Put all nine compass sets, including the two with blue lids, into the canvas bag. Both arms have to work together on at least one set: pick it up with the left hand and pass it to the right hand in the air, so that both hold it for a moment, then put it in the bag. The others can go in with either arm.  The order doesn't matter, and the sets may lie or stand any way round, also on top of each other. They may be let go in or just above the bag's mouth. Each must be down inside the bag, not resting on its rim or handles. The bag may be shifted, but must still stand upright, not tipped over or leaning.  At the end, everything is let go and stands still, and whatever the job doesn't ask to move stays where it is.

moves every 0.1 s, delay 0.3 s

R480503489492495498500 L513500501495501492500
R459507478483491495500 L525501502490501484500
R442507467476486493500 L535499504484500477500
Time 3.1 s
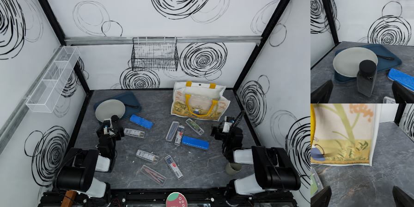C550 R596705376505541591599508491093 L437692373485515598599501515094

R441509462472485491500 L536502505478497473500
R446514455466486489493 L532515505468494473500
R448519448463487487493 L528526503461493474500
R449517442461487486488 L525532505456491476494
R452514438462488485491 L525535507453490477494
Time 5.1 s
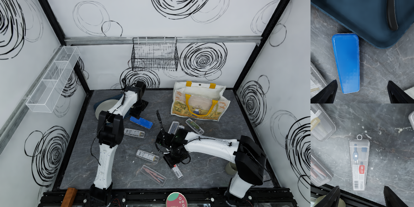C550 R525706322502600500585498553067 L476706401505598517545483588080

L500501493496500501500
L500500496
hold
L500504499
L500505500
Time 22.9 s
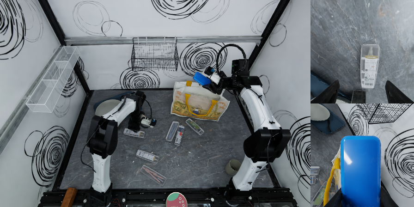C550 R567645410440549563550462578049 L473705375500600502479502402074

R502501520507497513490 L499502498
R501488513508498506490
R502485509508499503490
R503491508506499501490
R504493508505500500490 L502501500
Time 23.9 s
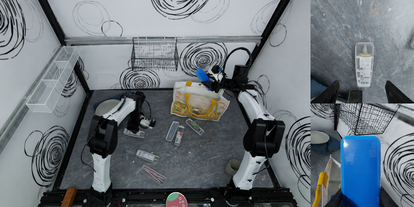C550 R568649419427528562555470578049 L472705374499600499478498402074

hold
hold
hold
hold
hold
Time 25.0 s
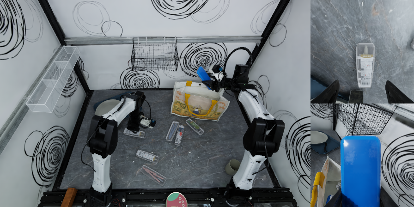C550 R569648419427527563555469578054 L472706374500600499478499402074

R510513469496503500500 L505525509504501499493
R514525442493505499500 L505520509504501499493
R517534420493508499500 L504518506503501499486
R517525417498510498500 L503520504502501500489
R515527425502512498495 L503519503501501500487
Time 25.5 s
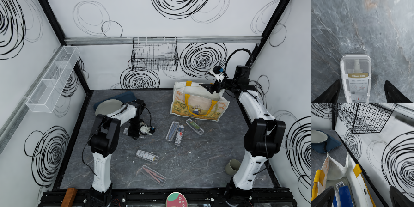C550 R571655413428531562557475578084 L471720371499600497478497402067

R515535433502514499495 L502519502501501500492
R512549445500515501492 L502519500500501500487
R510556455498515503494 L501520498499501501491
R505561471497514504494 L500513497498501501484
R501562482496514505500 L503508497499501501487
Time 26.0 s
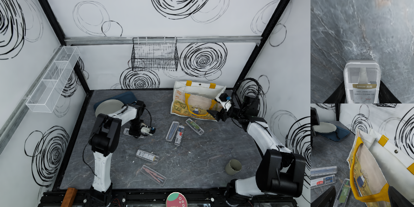C550 R576671379436534569567480572077 L471722372500600500478500402046

R495563497496512504500 L502495498500500500460
R489564507495511503500 L505481500502500498460
R492539511498508501500 L515460505510499491460
R499512509503507499500 L526439509519498483490
R505489509508506498500 L540416515529496473490
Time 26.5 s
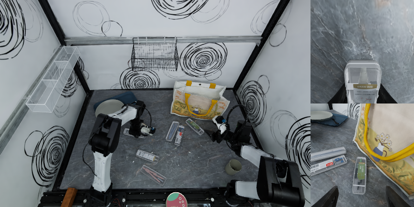C550 R573701369442541571576495565072 L471722372500600500478500402042

R504491505506504499500 L551405521536495466490
R503496501503503499500 L558402526538494461490
R502498499502503499500 L562403528538493457490
R501501497 L564400530536492453490
R500501497 L565393531535493450490
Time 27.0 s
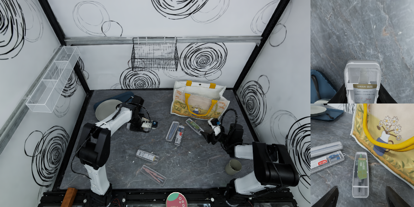C550 R573704372446539574579493561072 L483698375526592529487533407042

L565384532533494448490
L564378530531495446490
L561376527528497445490
L558375523525499445490
L555380523521502447490
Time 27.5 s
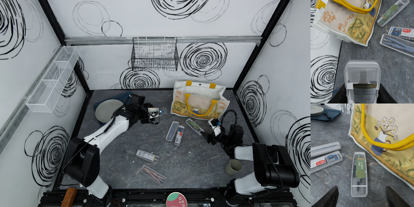C550 R573704372448539576580492559072 L507667386563548561524562426042

L553383523518504448490
L549390521514506451490
L546396518512507453490
L544412519509508456490
L542427520506509459490
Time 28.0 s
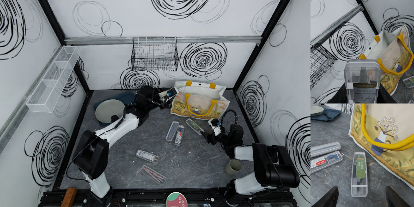C550 R573704371448539576580492559072 L528642396576505564553553434042

L539451523502508463490
L537469526498507465490
L534490525492504468490
L530504525486502470490
L524519522478497473490
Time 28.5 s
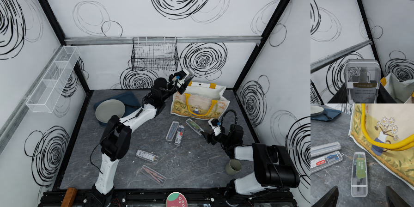C550 R573704371448539576580492559072 L550629410577471556563526427042

L519527522472494475490
L507511514480494480490
L499493508489494485490
L492477504497495488490
L491469501502495490490
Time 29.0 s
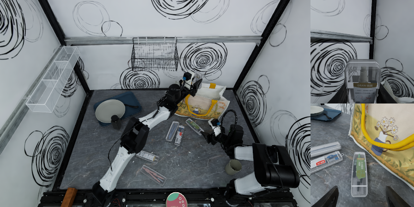C550 R573704371448539576580492559072 L562647418571474565565492425042

L492469500504496491490
L493469499505496492490
L494472498505497493490
L496480497504498495490
L497488498503499497490
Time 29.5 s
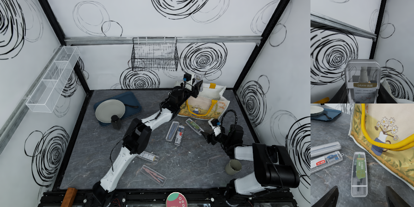C550 R573704371448539576580492559072 L562646419567473569567483428042

L498492498
L499494498
L500496498
L500497498
L500497499
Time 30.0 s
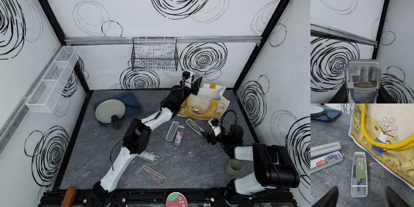C550 R573704371448539576580492559072 L561642419565469570568483429042

L500498499
L500498499
L500498499
L500498499
L500498499
L500498499
L500498499
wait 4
R492506508498499498500 L499499499500500500536
R484511517497499497500 L499499499500500500536
R485521521494500495500 L497500498500500500531
R493527525493502493500 L496503496
R499530524492504493500 L477513496494499513500
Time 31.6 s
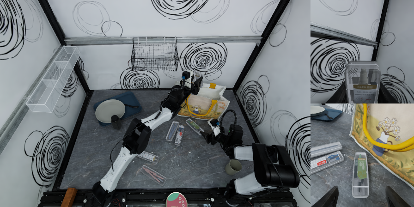C550 R570705371445541573578493562072 L560641419564468569568483429075

R499534523491504493500 L458522496489498526500
R499530519492504494494 L440525493487498536500
R501525516493504495494 L427521494488498539500
R503522512495503496487 L424533492487500541500
R504523509497503497490 L428554488483502543500
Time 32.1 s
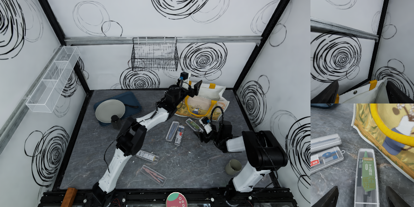C550 R565717378447552567577496564069 L550643415567485572572489431076

R504523507498503497488 L431572483479505545500
R504520506500502497493 L429579479477506545500
R505521504498503497487 L424577475476508543500
R507521502496503496490 L421572470476509541500
R508517500495504496484 L420567467475510538500
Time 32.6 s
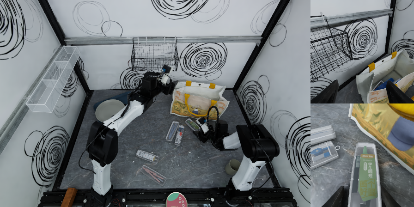C550 R564721380447552566577497564050 L517643412562523575574515434076

R509512499494504495487 L420563463475511536500
R511502490495502496460 L421557462474512533500
R514493480496500498460 L422549461475513530500
R508485464501491502460 L425543460475513526500
R500478454507481508490 L428543460474513524500
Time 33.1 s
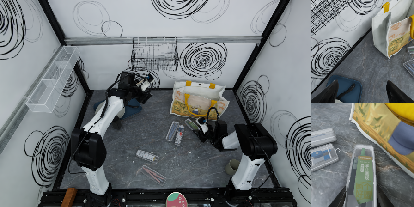C550 R563720380446551567576496565042 L482661403545565562560529426076

R490465459513474511490 L455539468478511517500
R482453467516470513490 L479535477482508510500
R483433489517474512490 L495532485485506505500
R487421503515480510490 L501528491488504502500
R495410524511488506490 L501526495490502501500
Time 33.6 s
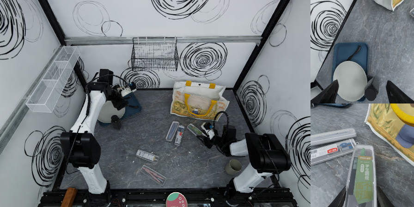C550 R565711366432543559565497576042 L457665393530583546546530417076

R500408534506493503490 L501524497491502501500
R506416542500498501490 L501520498492501501500
R509427546495501499490 L501513498494501500500
R513444552493502497490 L501503499
R516459559492502495490 L501497500
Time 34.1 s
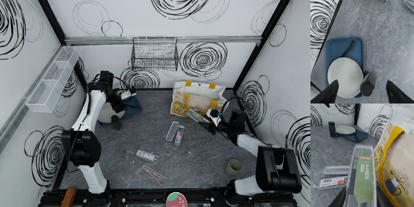C550 R562671379420525555552482584042 L456672391529588537543522412076

R519481564494500494490 L501496501
R521494567498498493490
R522511568504494494490
R521522567510490495490
R514520542508491497490
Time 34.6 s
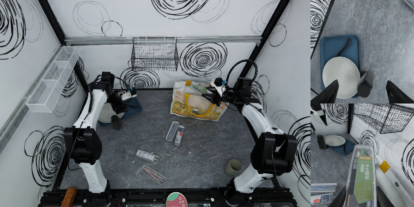C550 R566652403421528554550479584042 L456673391529589536543521412076

R508513518505493499490
R503500500503495500490
R501491499504496500490
R502492501504498500490
R503495502
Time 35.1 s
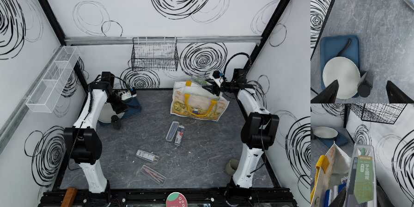C550 R570659419418529549542471586042 L456672391529589536543521412076

R504498502
R503499502
R503501502
R501504502
R500505502
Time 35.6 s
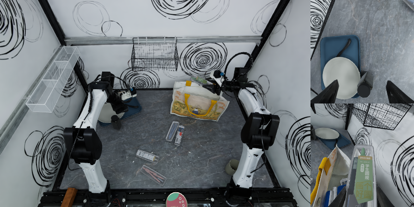C550 R571656419417527549540468586042 L457672391530589536543521412076

R500504501
hold
hold
hold
R500500500500500500536
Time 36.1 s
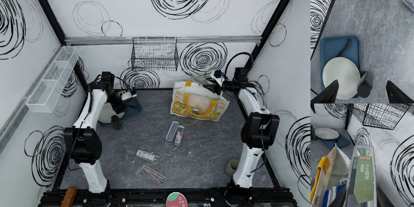C550 R571657420417527549540469586042 L457672391530589536543521412076

R501500500500500500536
R503499498500500500531
R505499497
R488502479494501496500
R470505460488501492500
R455509443483502488500
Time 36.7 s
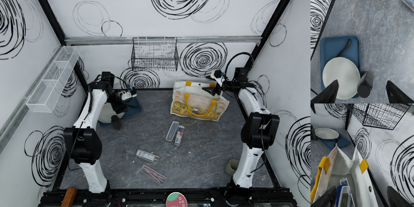C550 R571657420417527549540469586076 L457672391530589536543521412076

R443505435483501485500
R444509435482501483500
R450520438479503482500
R455535442474504480500
R457544444470505479500
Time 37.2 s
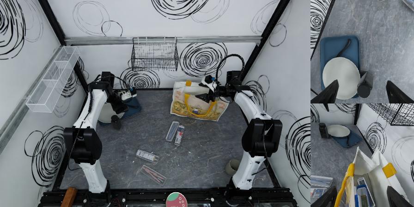C550 R551659398419545539533479592076 L457672391530589536543521412076

R457547445470506476500
R459548445470506475500
R460548446473507473495
R461549450475507471495
R462549453479508469495
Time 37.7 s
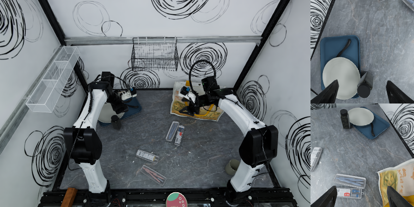C550 R530670379430569520527498596076 L457672391530589536543521412076

R463547454483508469500
R466545453488508469500
R467543454492509469500
R468541456497508470500
R469539457500508471500
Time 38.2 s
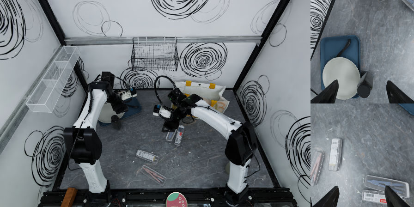C550 R508687358456590499527514595070 L457672391530589536543521412076

R473537459504507473500
R475536461506507474500
R491524477506507480500
R505513492505507486500
R516503502504506490500
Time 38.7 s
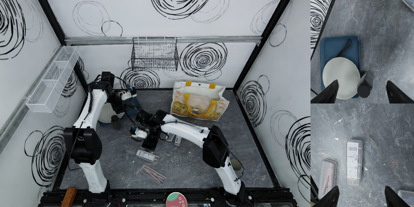C550 R486703336486599498530506595070 L457672391530589536543521412076

R517498509504506493500
R513498507504504494500
R511498504503503495500
R509498503502502496500
R506498502502501497500
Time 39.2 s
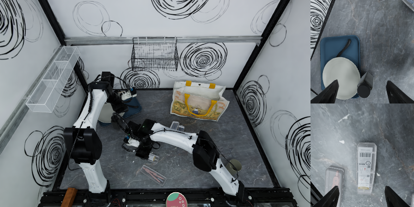C550 R487706334493600500533502594070 L457672391530589536543521412076

R503498501
R501497501
R499497500
R498498500
R498498499
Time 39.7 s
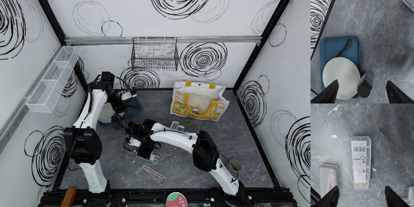C550 R489706335498600503535498594070 L457672391530589536543521412076

R499499499
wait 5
R497514501498500499500 L488512481498497502500
R494530503497500497500 L477524462496495504500
R494540502497500496500 L466533444493493506500
R496549502497500495500 L457528443495490508500
R499545501497500495500 L453524451498489509500
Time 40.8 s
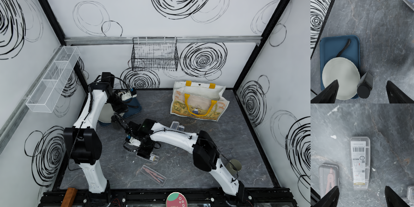C550 R489706335497600503535498594070 L456678387529590532543518411076

R500537500498500496500 L453528453497489510500
R502534498498500497492 L455531455495489511500
R504533497498500496492 L457532455495489513500
R505534497497500496490 L462530456496490513500
R503531498498500497494 L464529455497491513500
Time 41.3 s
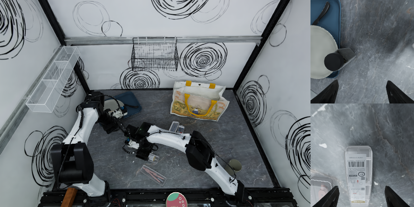C550 R487717336500600502535498594064 L439691363517595526555513417076

R503533497498500497490 L468526456498494511500
R504535496498500497492 L472524456499497509500
R504532497498500497487 L480520456501503504500
R504528498498500497490 L486517455503507500500
R504519498498500496484 L498513456504513496500
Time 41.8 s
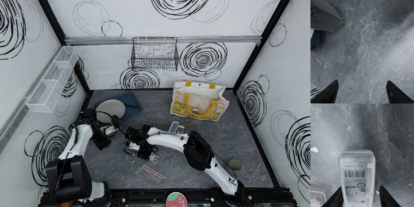C550 R487721336500600502535498594050 L428702348506597523561515422076

R504514497498500496487 L510510457505517492500
R505500499498500497460 L525506461503521490500
R506487502498500497460 L535505462501523490500
R512470513500501500460 L555502465497530493500
R518457524502501504490 L569501465494535496500
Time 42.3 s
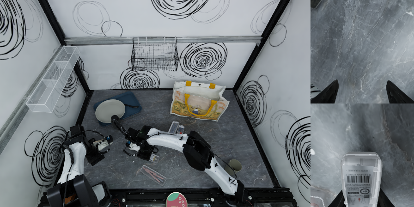C550 R487722336500600501535499594042 L424705333510595530554520418076

R529446537505501507490 L584499467492541501500
R533434546508501510490 L586500465489541505500
R538429550511500512490 L585503466488538512500
R540433550513500512490 L580500472490534518500
R542437551514499511490 L580502481493528525500
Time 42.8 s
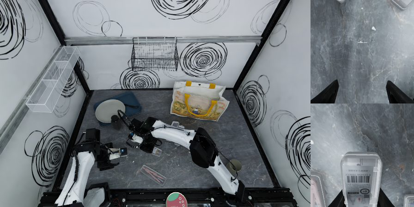C550 R493706347493600506540497592042 L454703325527594519501519402076

R542439553516499511490 L580503487497523529500
R542439556518499511490 L548503495501511522500
R541435558520499513490 L512500500503500514500
R540430560523499514490 L483497503504494508500
R540427559524498514490 L481497501502495507500
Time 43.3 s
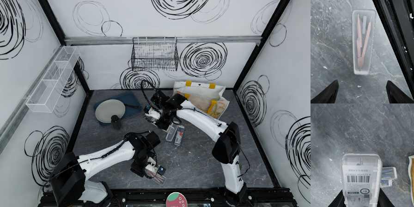C550 R512680368480595523546488588042 L495705314506600496446500416076

R540430556525497514490 L484497500502496505500
R540433555525496513490 L485497499501497505500
R540441551523495512490 L487497499501498504500
R539443551523495512490 L490500498500499503500
R538455548522494513490 L494501498
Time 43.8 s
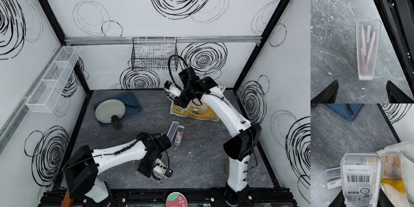C550 R534657392470583547555474580042 L493704316502600499450500413076

R537469547519493514490 L497503498
R534488544516492515490 L498502499
R532499542515492517490 L499502499
R528516539514491519490
R525518535515491522490
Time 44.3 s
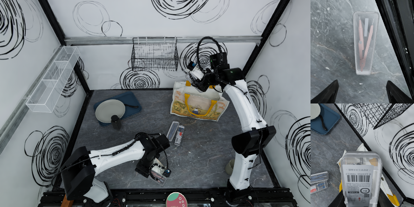C550 R557642410459564565562467571042 L490704315499600500451499413076

R511502525516492517490
R498481516517492512490
R489467510516493507490
R486471505513493505490
R489478502509495504490
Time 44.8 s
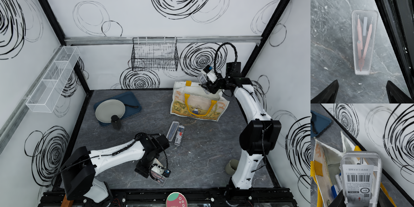C550 R570655420449553567566475570042 L490704315498600499451499413076

R490480501508496503490
R492484501506497503490
R495489500504498502490
R498495500
hold
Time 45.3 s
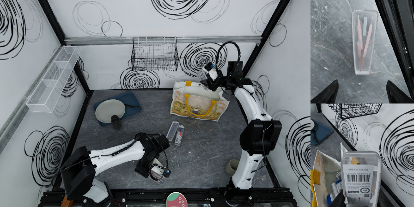C550 R567650421444546569564471571042 L490704315498600499451499413076

R501503501
R502504500
R502504500
R501504500
R502504500
R501503500
R501504500
R501503500
R501503500
R501502501
R501502501
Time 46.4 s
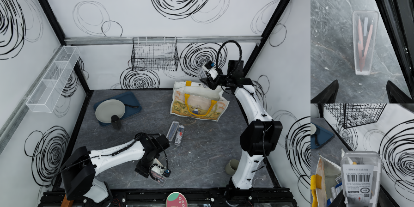C550 R566648421443544569564471571042 L490704315499600500451499413076

R501502501
R501502500
R501502500
R501502501
R502501500500500499536
R502501500500500499536
R503500499500500499531
R504498497
R494507479489504502500
R484515462478508505500
R477523447469513508500
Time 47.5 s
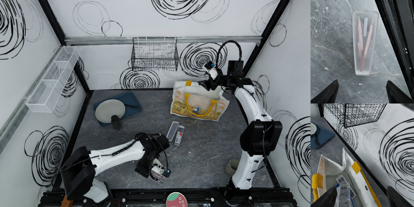C550 R566648421443544569564471572077 L490704315499600499451499413076

R470525440464516509500
R471533439461520508500
R475540440458523506500
R477549441456527503492
R478553442456529501492
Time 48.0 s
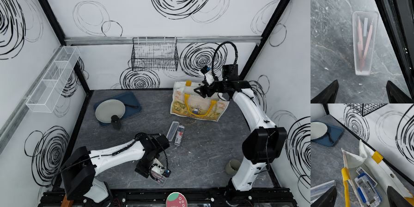C550 R556653403446561558573499568077 L490704315499600499451499413076

R479557442457532497489
R481558442459534494493
R483560444462537490491
R484562445465538486494
R485566447468538482500
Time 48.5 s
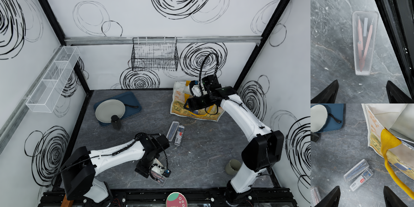C550 R542671380460585534589527536063 L490704315499600499451499413076

R486571448470538479500
R488573449473537477500
R490570449477536476500
R499547466485527482500
R507527482492518487500
